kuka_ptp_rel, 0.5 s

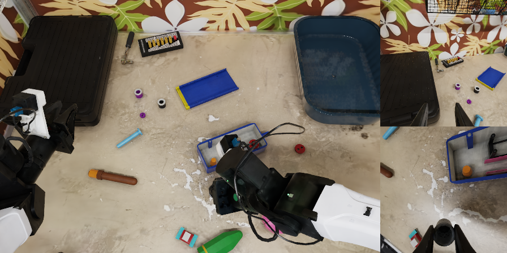R joints 56 84 45 -18 1 43, 198 -10 72, 30 44 -85, 29 -89 -36, 26. L joints 18 64 16 39 29 4, 341 324 181, 97 -21 -15, -21 -98 1, 34. Camera 18 24 703, 47 5 -88, 3 -100 -4

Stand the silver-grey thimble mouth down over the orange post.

R: PTP_REL {A1 -5.73, A2 -1.98, A3 -2.03, A4 4.49, A5 -10.33, A6 0.29}
R: GRIP(20.0)
L: PTP_REL {A1 -6.48, A2 -8.94, A3 -0.67, A4 -9.62, A5 3.07, A6 1.57}
L: GRIP(33.3)
